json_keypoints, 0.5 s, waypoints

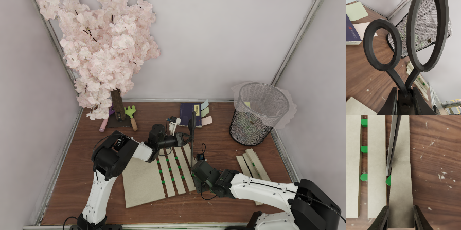R 212 -120 47, 48 12 -87, 27 -96 1, 32. L 401 -78 104, 31 -94 -14, -51 -29 81, 22. Camera -148 24 888, 66 -1 -75, 0 -100 2
{"right": {"points": [154.1, -134.5, 151.6, 204.5, -94.6, 46.9, 218.7, -144.7, 47.6]}, "left": {"points": [363.5, 34.9, 120.9, 389.8, -84.0, 121.0, 411.4, -71.8, 86.6]}}

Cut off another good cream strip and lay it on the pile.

{"right": {"points": [153.8, -133.5, 151.8, 208.8, -107.7, 47.9, 214.2, -127.0, 47.9]}, "left": {"points": [351.2, 23.1, 123.0, 367.5, -96.1, 116.1, 377.9, -92.0, 99.5]}}
